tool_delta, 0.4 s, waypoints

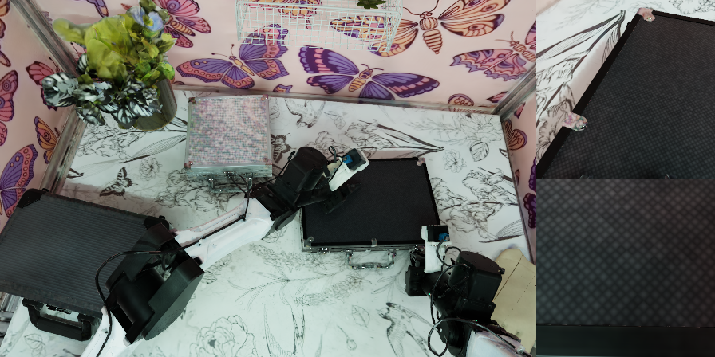R 317 759 159, -4 73 68, 100 1 4, 7. L 180 699 321, 81 44 37, 40 4 -92, 38. Camera 775, -1 91 42, 100 1 0

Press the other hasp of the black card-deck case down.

R515502503498503500499 L471507504498490497501
